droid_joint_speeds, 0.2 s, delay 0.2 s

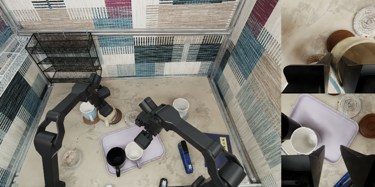R joints 37 87 73 -60 -6 -11, 249 -95 143, 16 25 -95, 76 -65 -4, 34. L joints -17 121 104 -56 6 31, 450 145 96, 25 -19 -95, -75 -66 -6, 9. Camera -101 -60 883, 63 -1 -78, -4 -100 -2

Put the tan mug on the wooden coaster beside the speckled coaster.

[0.13, 0.05, -0.09, 0.14, -0.01, 0.01, 0.61, 0.02, 0.00, -0.02, 0.01, 0.06, 0.02, 1.00]
